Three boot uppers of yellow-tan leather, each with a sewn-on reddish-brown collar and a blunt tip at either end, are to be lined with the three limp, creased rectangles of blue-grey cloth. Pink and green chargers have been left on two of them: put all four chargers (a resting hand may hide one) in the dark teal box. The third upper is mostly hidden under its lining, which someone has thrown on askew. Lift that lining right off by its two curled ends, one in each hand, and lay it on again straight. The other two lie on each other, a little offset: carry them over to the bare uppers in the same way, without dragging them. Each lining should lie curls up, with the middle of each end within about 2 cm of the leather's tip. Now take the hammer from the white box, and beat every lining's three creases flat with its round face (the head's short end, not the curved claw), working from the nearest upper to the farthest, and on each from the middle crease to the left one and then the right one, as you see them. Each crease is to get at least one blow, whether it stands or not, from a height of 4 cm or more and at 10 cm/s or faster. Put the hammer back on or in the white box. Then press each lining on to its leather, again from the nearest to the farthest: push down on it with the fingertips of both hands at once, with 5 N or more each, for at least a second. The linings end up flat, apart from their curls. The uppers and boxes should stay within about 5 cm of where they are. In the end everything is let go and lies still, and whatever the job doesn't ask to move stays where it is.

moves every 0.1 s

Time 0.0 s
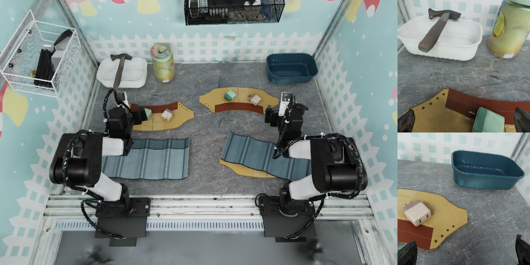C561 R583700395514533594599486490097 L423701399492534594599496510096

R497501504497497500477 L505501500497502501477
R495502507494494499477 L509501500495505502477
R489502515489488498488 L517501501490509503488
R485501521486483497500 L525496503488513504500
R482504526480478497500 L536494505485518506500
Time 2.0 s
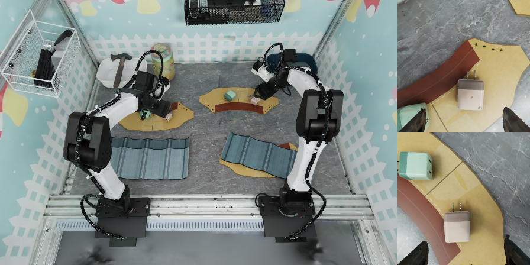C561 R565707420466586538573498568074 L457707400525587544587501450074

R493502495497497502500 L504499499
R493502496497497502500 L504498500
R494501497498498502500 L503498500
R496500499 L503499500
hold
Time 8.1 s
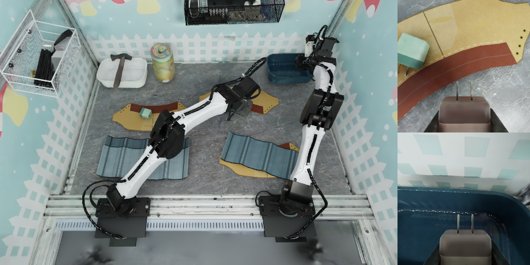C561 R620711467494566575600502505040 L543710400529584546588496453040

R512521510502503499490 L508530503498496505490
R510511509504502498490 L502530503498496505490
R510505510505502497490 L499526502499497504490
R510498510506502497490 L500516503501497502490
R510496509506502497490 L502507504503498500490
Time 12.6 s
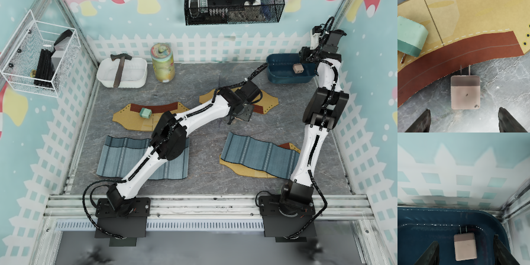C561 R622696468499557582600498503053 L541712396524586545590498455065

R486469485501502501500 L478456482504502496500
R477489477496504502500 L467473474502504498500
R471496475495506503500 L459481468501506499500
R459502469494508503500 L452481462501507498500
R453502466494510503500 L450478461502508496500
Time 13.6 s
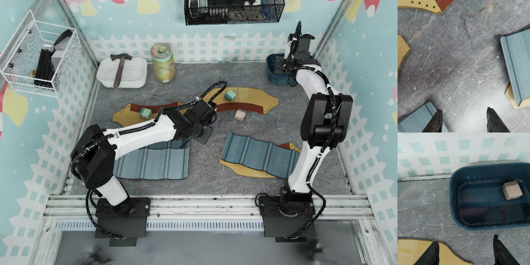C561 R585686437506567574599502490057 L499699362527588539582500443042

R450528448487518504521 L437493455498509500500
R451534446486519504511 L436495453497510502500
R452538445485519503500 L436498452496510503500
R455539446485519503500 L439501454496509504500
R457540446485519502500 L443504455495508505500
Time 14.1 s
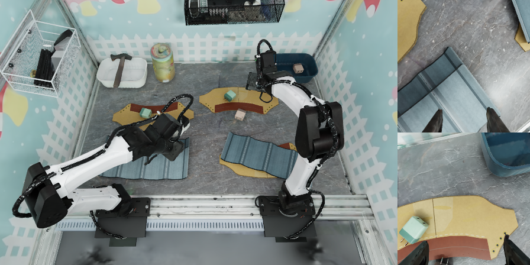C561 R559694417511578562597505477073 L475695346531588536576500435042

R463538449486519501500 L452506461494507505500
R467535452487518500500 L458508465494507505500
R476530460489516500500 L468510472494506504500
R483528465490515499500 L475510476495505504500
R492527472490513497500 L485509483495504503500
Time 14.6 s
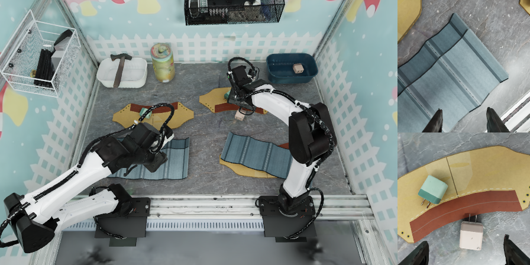C561 R543701403513583554593508465073 L462694337530589534573501432042

R497525476491511496500 L491509489496503502500
R503523483492508495500 L494508493496501501500
R507522488493506494500 L496507495497501500500
R509521491493504493500 L497507495
R509521492493503493500 L498506495
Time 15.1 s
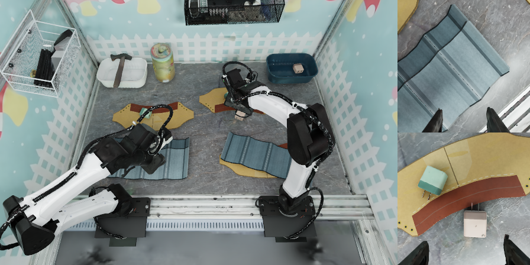C561 R540702399514585551591510459073 L460695335529591531572501430042

R509521492493503493500 L498505496
R509521492493503493500 L499502498
R507518493494502494500
R505511495496501495500
R503504497498500498500
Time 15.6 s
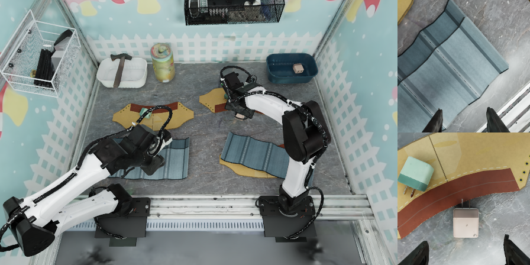C561 R542707397520587546590502457073 L460696334530591529571499430042

hold
hold
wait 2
R501508503
R502517504
R503529507
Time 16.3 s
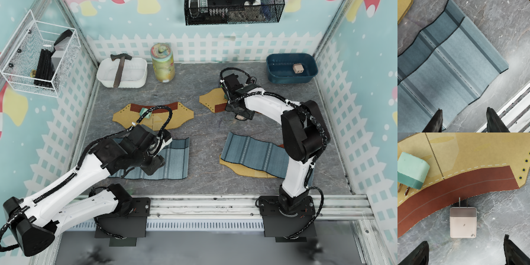C561 R543709397521587545590501457073 L460696334530591529571499430042

R502537510
R502536513
R500532515503499502500
R498522515504499502500
R497515514504498502500
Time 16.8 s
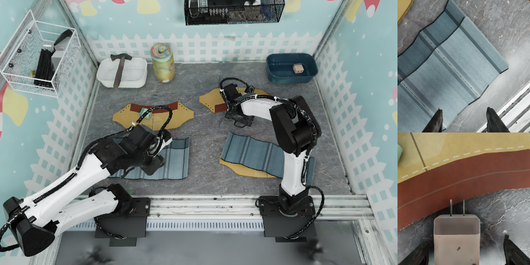C561 R544724397523588543590498456073 L460696334530591529571499430042

R498507511504498502500
R499502509503499502500
R499500507
R499499507
R500500506
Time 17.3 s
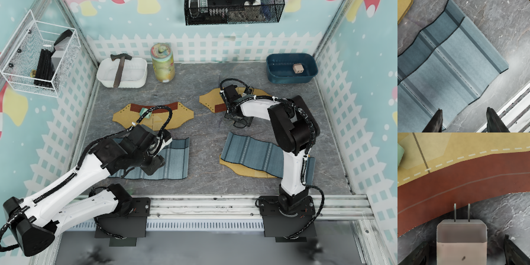C561 R544726399522587545590500456073 L460696334530591529571499430042

R500500506
R499500505
R498499503
R497499502
R498499502
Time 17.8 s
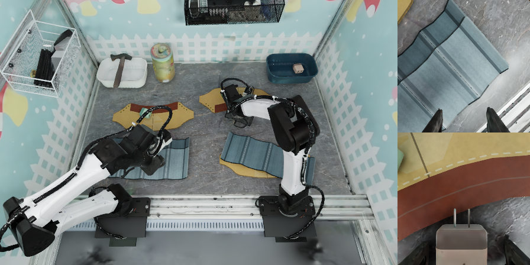C561 R544726400522586545590500456073 L460696334530591529571499430042

R498499502
R498499501
R499499501
R499498501
R499498501
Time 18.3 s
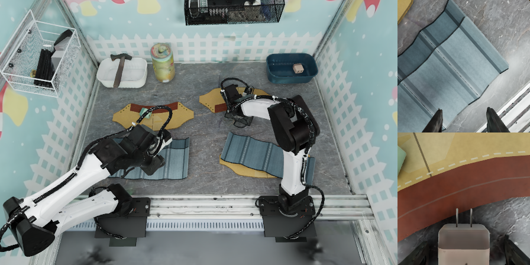C561 R544726400521587545590501457073 L460696334530591529571499430042

hold
hold
hold
hold
R501500499500500500460
R501500499500500500460
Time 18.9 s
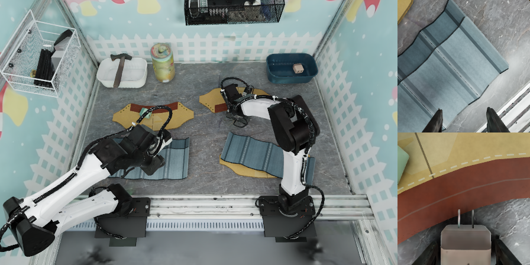C561 R544726400521586546590501457055 L460696334530591529571499430042

R501500499500500500460
R501500499500500500474
R501500499500500500475
R501500499500500500475
R500490498
R499480496
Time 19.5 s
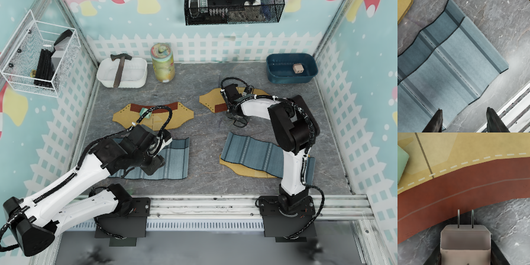C561 R544725400521587545590501457040 L460696334530591529571499430042

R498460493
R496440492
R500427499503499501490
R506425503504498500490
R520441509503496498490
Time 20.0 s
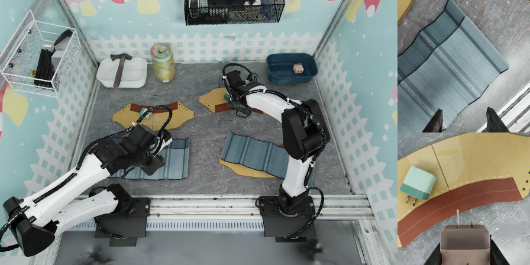C561 R544705402519585549591504458030 L460696334530591529571499430042

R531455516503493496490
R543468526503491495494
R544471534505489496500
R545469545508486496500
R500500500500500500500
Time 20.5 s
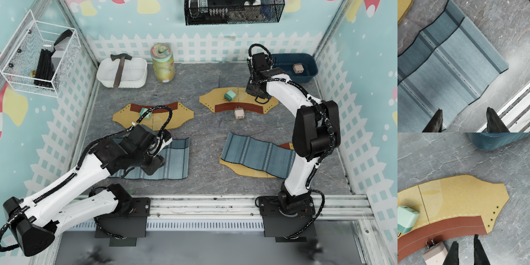C561 R561696411520583551593501462014 L460696334530591529571499430042

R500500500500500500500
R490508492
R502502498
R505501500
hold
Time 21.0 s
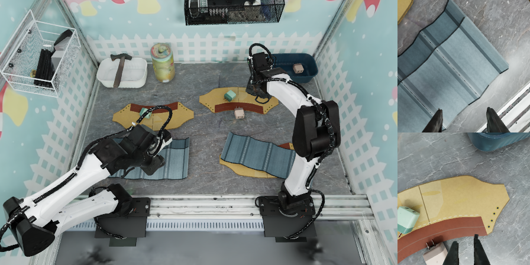C561 R561696411520583552593501462014 L460696334530591529571499430042

hold
hold
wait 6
R496503497500497500540
R492506495499493500540
R484510491499486500540
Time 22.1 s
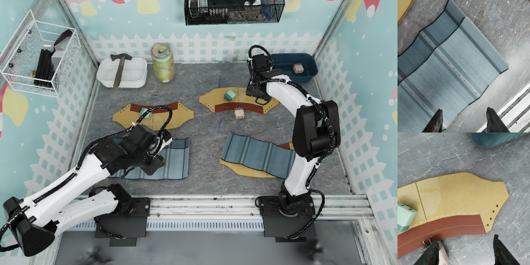C561 R561698410520584550593499464057 L460696334530591529571499430042

R476509489499480501521
R467508487500473502511
R461504487502469503500
R461501489503468503500
R462500491504470503500
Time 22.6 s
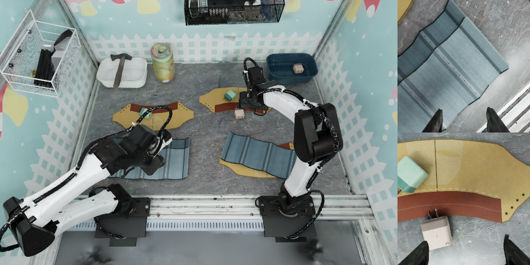C561 R553706402507588547599498489073 L460696334530591529571499430042

R467498494504473503500
R471497495504476503500
R476494497504481503500
R480492498504485503500
R484490500504489503500
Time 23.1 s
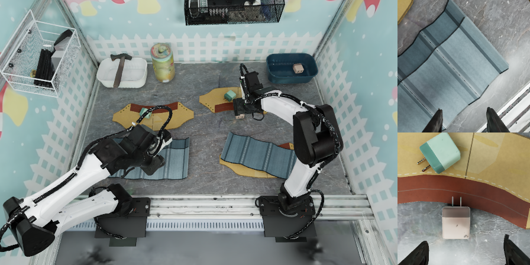C561 R545710399494589546599499514073 L460696334530591529571499430042

R488489501504492503500
R491489501504495503500
R492489501504496503500
R493489501504496503500
R493489501504496503500
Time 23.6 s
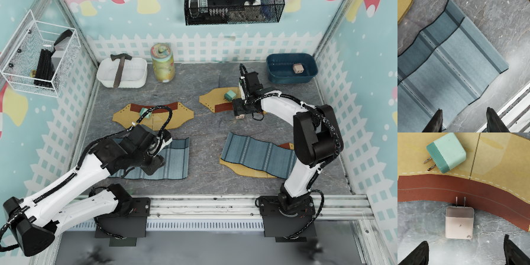C561 R544709399492588547599500517073 L460696334530591529571499430042

R494490501504497502500
R495493502503498501500
R497498501
hold
hold
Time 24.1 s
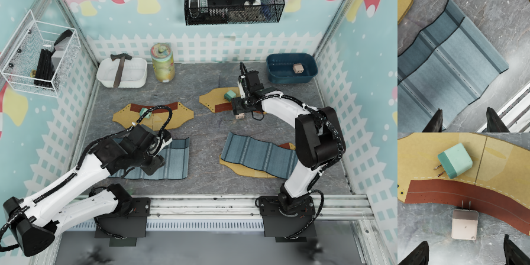C561 R543707399490586550598501519073 L460696334530591529571499430042

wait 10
R500510501499502500500
R500519502499503500500
R499531504499504500500
R499541506499505501500
R499541509500505501500
R499536511502504501500
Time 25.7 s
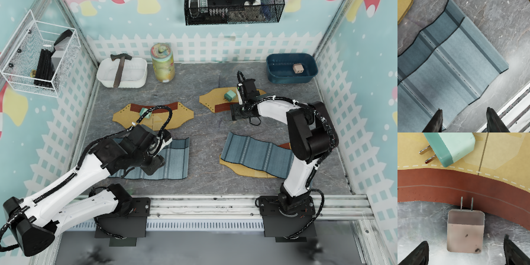C561 R542720399491588547599501517073 L460696334530591529571499430042

R498524512503504501500
R499517511504503501500
R499509509503503500500
R500506506502502500500
R501504504
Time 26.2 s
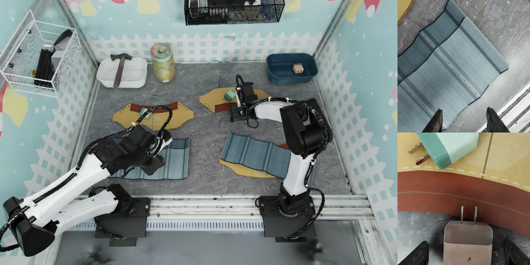C561 R542725401490587549599502516073 L460696334530591529571499430042

R502504503
R502505502
R502505502
R502504501
R502502501
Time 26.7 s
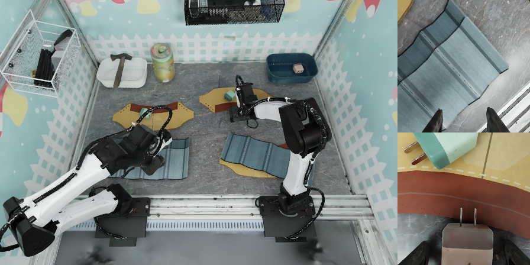C561 R542726402491587549599502515073 L460696334530591529571499430042

R501500502
hold
hold
hold
hold
R500499501501500500460
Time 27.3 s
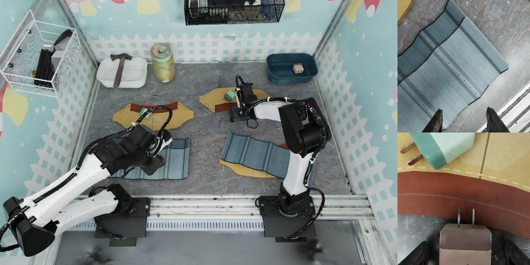C561 R542726402491587549599501515064 L460696334530591529571499430042

R500498501501500500460
R500499501500500500460
R500499500500500500474
R499499500500500500475
R499499500500500500475
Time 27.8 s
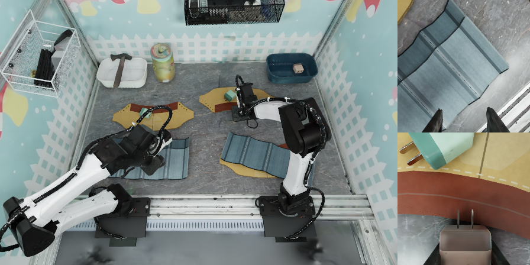C561 R542726402492587549599501514040 L460696334530591529571499430042

R500489499
R500480497
R501461494
R501443492
R505429496503500501490
R510426499504501501490
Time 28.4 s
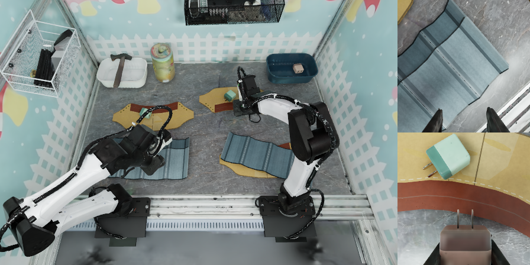C561 R542711402491586551599502514040 L460696334530591529571499430042

R522441505503501499490
R532455510502501498490
R539469517502501498490
R538474521503500498490
R539476530505498499490
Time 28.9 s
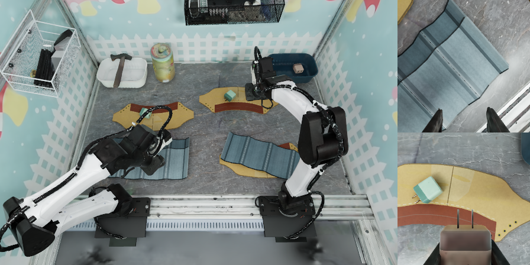C561 R555695410496582556600500508040 L460696334530591529571499430042

R542478538506497499490
R549482546507497499490
R552484549508497499490
R552484551509497500490
R551484554511497500490
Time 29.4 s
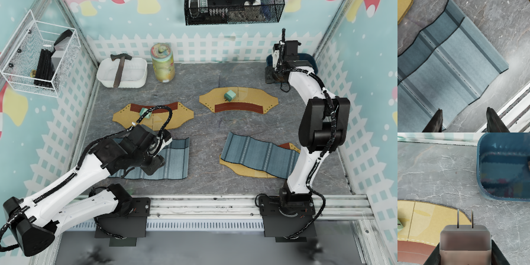C561 R577690429500578563600498503040 L460696334530591529571499430042

R551485556512496500490
R551487557512496499490
R550489556512496499490
R549489554512497499490
R542495547510496500490
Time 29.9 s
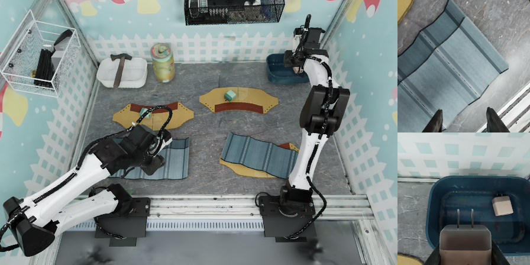C561 R598689450502570571600497500040 L460696334530591529571499430042

R536500540507496500490
R525516529502496501490
R517529522498496502490
R508545512493496503490
R503554507490496503490
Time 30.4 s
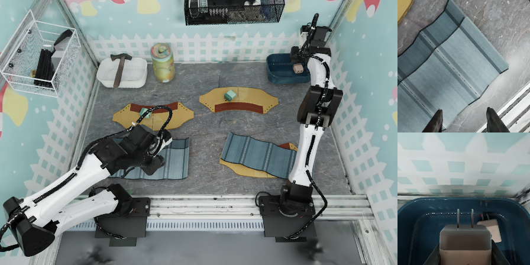C561 R610698464502568574600498499040 L460696334530591529571499430042

R500551502489496503490
R499544500491497503490
R499533499494497503490
R499525499496497502490
R499518502499497501490
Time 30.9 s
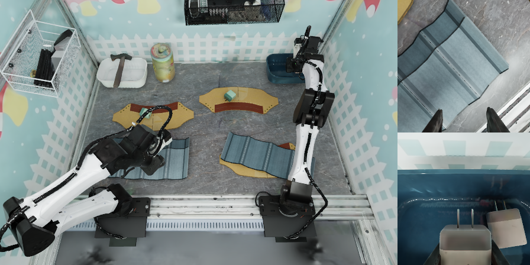C561 R610715464500575566600500500040 L460696334530591529571499430042

R499515503500497501490
R499509502501497501490
R499506502501497501490
R499504502501497501490
R499504501501497501490
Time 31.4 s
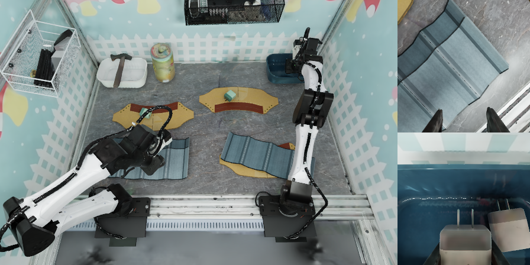C561 R610717465500576565600500500040 L460696334530591529571499430042

R499504501501497501490
R499504501501497501490
R499504500
R500503500
R501502500
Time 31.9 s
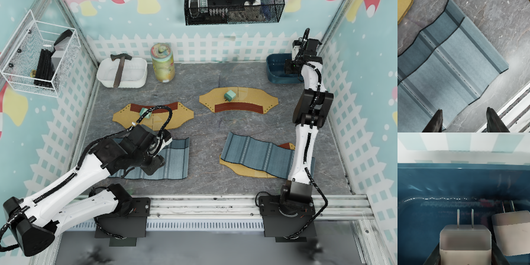C561 R609718465498575566600501502040 L460696334530591529571499430042

R502501500
hold
hold
R500498501
R500498501
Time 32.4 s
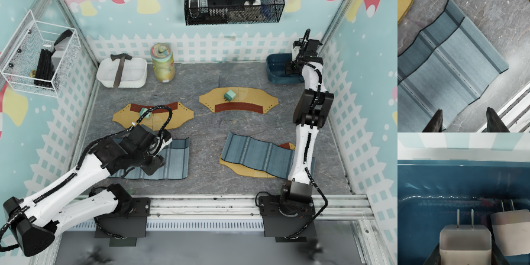C561 R610719465497575566600501502040 L460696334530591529571499430042

R500498501
R500497501
R500496501
R500496500
R500498500
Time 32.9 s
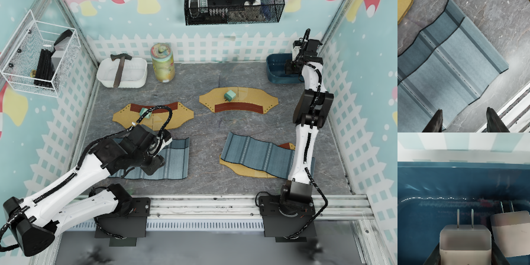C561 R610718465498575566600501502040 L460696334530591529571499430042

hold
hold
hold
hold
R500500499500500500514
R500500499500500500514
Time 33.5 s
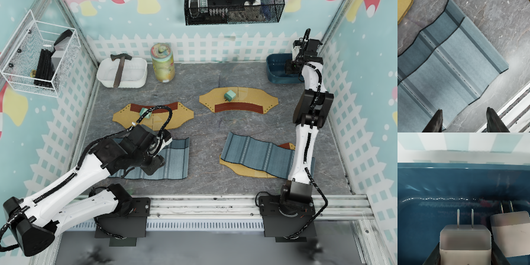C561 R610718465498575566600501502047 L460696334530591529571499430042

R500500499500500500512
hold
hold
hold
R500486499502500499500
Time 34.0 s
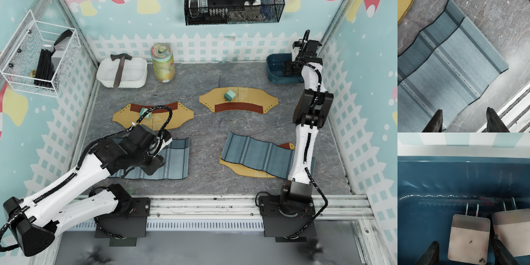C561 R610720465497576565600502502053 L460696334530591529571499430042

R500474499504500499500
R500450498508500498500
R501425499512500497500
R501409499515500496500
R500406500517501496500
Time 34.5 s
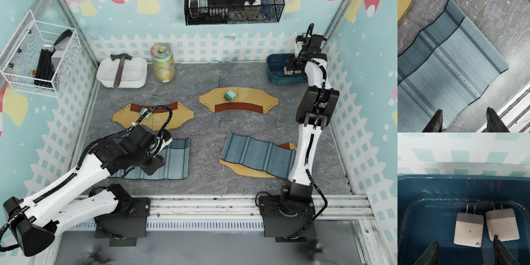C561 R609705463498572570600500502053 L460696334530591529571499430042

R496424494513502497500
R493444490509503499500
R485468484504506501500
R479481481501509502500
R467486475499513503500
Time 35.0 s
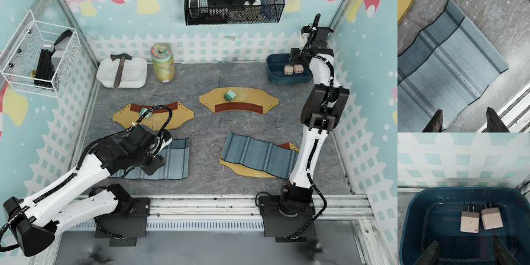C561 R606692456501568573600500498053 L460696334530591529571499430042

R457483472500516503500
R445480468500521504500
R439478466499525504500
R440479473499527505500
R444485476497528505500
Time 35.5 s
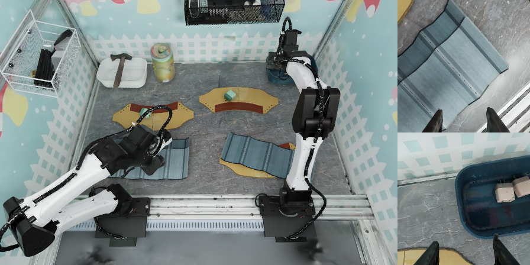C561 R579689444511572568598504481053 L460696334530591529571499430042

R456494481496527505500
R466496486495526504500
R466503488495525503521
R462519486493525503521
R453539475489526503511
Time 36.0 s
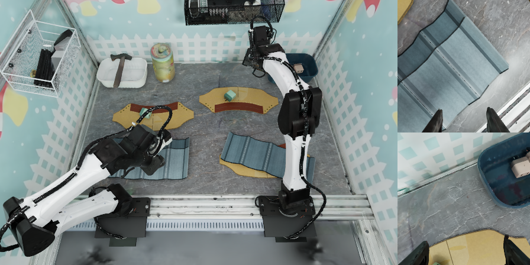C561 R559687441520576562590510458073 L460696334530591529571499430042

R445547468487527503500
R448544466488527503500
R455539466490527502500
R469532468492525501500
R478527471493523499500
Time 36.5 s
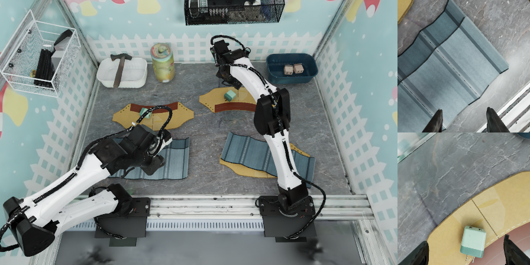C561 R534701431526585547577510437073 L460696334530591529571499430042

R489521476494518498500
R495516481495514496500
R502511484496510495500
R505506489497507494500
R507505491498505494500
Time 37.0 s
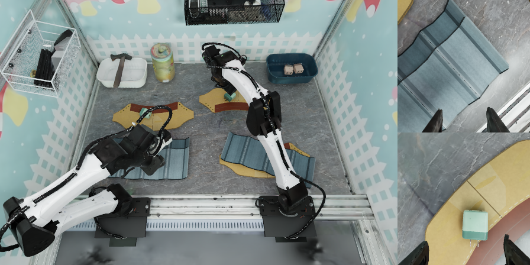C561 R531705427529587540569510428073 L460696334530591529571499430042

R506505494498503494500
R506505494498503494500
R506505494498502494500
R504505495498502494500
R503503497499501496500
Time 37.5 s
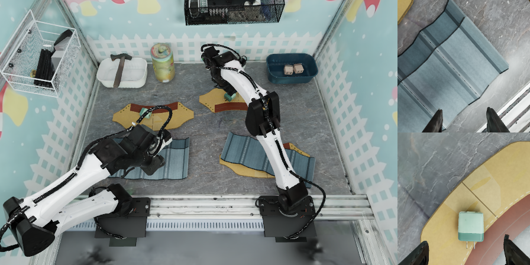C561 R532705427533586539567507426073 L460696334530591529571499430042

R501502498
hold
hold
hold
hold
